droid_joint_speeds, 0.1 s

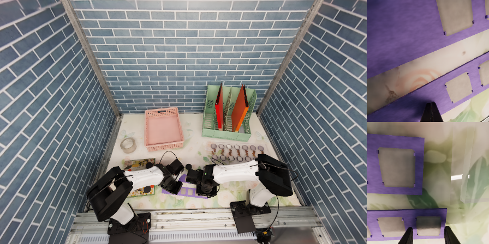R joints 67 91 48 -48 1 79, 95 -87 22, -1 -4 -100, -21 -98 4, 34. L joints -53 89 41 -32 13 -20, 128 70 15, -8 -27 -96, -56 -79 26, 0. Camera -139 68 891, 66 -8 -75, -11 -99 1

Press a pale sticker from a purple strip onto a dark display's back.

[0.00, 0.01, 0.00, 0.00, 0.00, 0.00, 0.62, 0.00, 0.00, 0.00, 0.00, 0.00, 0.00, 1.00]
